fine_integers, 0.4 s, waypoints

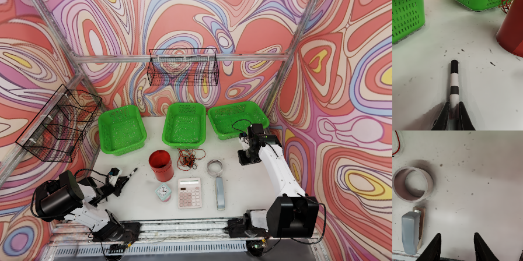R 266 -304 169, 24 5 -97, 17 -99 -1, 40. L 256 330 14, 71 -51 -48, -58 -82 2, 10. Camera -122 -65 881, 64 0 -77, -2 -100 -1
26622,-30407,16859,-30779,-2572,-3879,3997,25580,32971,1385,23409,-7311,13870,1040

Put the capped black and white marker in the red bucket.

26631,-30400,16838,-30775,-2577,-3889,3968,26629,31394,7661,24838,-7836,12041,0
